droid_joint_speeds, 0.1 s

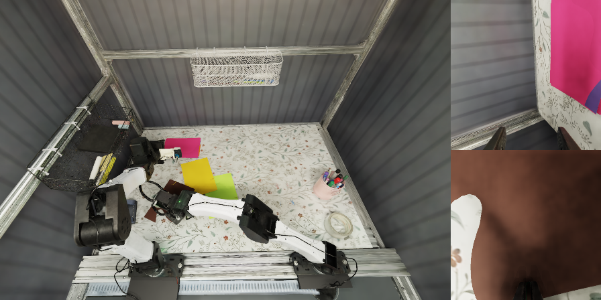R joints 71 152 133 -49 9 19, 208 256 16, 26 32 -91, 78 -62 0, 6. L joints 8 94 52 14 12 96, 474 334 164, 88 -10 -46, -45 5 -89, 46. Camera -79 23 821, 62 2 -79, -1 -100 -3

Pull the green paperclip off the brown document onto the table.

[-0.06, -0.26, -0.27, -0.01, -0.10, -0.12, 0.98, 0.00, 0.00, 0.00, 0.00, 0.00, 0.00, 0.51]
